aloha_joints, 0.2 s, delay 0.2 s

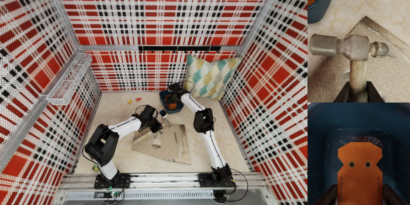R joints 20 151 139 -46 1 1, 596 -95 53, 50 15 -85, 30 -95 1, 64. L joints -34 97 62 -21 22 16, 309 19 110, 21 -60 -77, -85 -50 16, 21. Camera -123 75 884, 64 -1 -76, -1 -100 1
[-0.593, 1.692, 1.080, -0.375, 0.391, 0.273, 0.24, 0.350, 2.639, 2.426, -0.805, 0.026, 0.021, 0.74]

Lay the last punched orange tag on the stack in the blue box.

[-0.654, 1.778, 1.086, -0.397, 0.314, 0.330, 0.00, 0.346, 2.655, 2.430, -0.815, 0.014, 0.024, 0.68]
